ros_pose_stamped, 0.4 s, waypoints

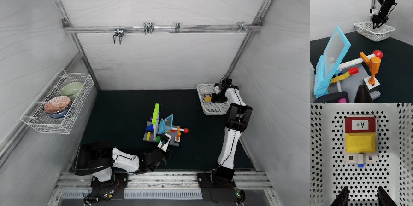R 549 -442 81, 42 -1 -91, -2 -100 0, 38. L 182 -41 147, 80 -57 -18, -58 -81 0, 0. Camera -134 37 862, 65 1 -76, 0 -100 -1
right_pose: {position: {x: 0.5492, y: -0.4419, z: 0.0812}, orientation: {x: 0.977, y: -0.009, z: 0.214, w: 0.002}}
right_gripper: {position: 0.0382}
left_pose: {position: {x: 0.1822, y: -0.0414, z: 0.1467}, orientation: {x: 0.730, y: -0.235, z: 0.612, w: 0.195}}
left_gripper: {position: 0.0000}

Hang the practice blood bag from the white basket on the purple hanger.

right_pose: {position: {x: 0.5473, y: -0.4384, z: 0.0766}, orientation: {x: 0.979, y: -0.003, z: 0.205, w: 0.000}}
right_gripper: {position: 0.0377}
left_pose: {position: {x: 0.1823, y: -0.0413, z: 0.1467}, orientation: {x: 0.730, y: -0.235, z: 0.611, w: 0.194}}
